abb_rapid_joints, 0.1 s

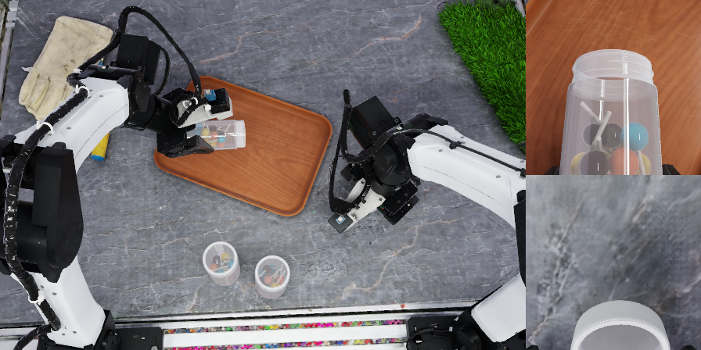R joints 29 99 57 -48 1 -102, 250 -170 20, 0 0 -100, 76 65 0, 82. L joints -12 111 75 -42 35 71, 365 131 66, 5 -60 -80, -100 -7 -1, 55. Camera -17 46 864, 35 -2 -94, -4 -100 1
T_ROB_R: MoveAbsJ [28.8,99.4,57.3,-48.0,0.6,-102.2], vmax, fine, tool0;
T_ROB_R: g_MoveTo 81.8;
T_ROB_L: MoveAbsJ [-11.5,111.2,75.4,-41.8,34.8,70.8], vmax, fine, tool0;
T_ROB_L: g_MoveTo 54.9;

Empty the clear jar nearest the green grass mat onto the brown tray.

T_ROB_R: MoveAbsJ [28.8,99.4,57.4,-48.4,0.1,-102.2], vmax, fine, tool0;
T_ROB_R: g_MoveTo 81.5;
T_ROB_L: MoveAbsJ [-13.6,111.5,78.2,-46.5,26.5,72.6], vmax, fine, tool0;
T_ROB_L: g_MoveTo 13.5;
